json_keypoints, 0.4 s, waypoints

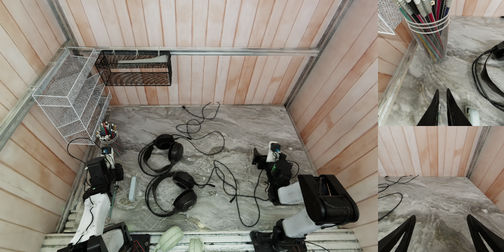R 364 -318 98, 97 -7 -21, -6 -100 3, 94. L 293 379 94, 75 12 -65, 14 -99 -2, 14. Camera -108 55 889, 62 -1 -79, -1 -100 0
{"right": {"points": [247.3, -309.9, 123.5, 367.8, -261.6, 95.8, 360.6, -374.9, 99.7]}, "left": {"points": [202.6, 364.2, 171.7, 295.3, 362.1, 93.8, 290.7, 395.4, 94.6]}}

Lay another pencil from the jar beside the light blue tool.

{"right": {"points": [247.4, -309.9, 123.6, 367.9, -261.5, 96.0, 360.7, -374.9, 99.9]}, "left": {"points": [227.6, 353.4, 191.9, 342.8, 372.7, 159.7, 332.5, 405.2, 160.2]}}
